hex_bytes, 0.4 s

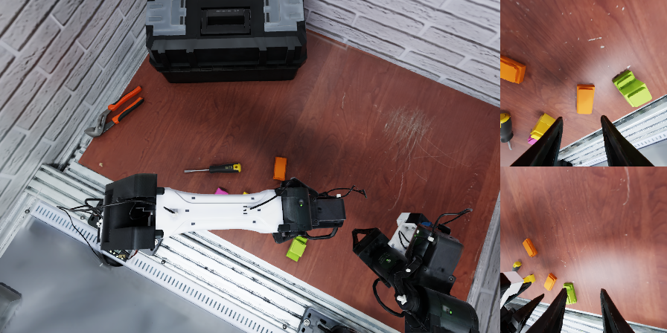R 256 646 -26, -10 91 40, 70 35 -62, 44. L 67 689 24, 0 100 -1, 37 -1 -93, 50. Camera 754, -1 97 22, 100 1 0

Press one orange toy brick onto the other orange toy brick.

8008008008008008008187FA8098257FF80580B6DC
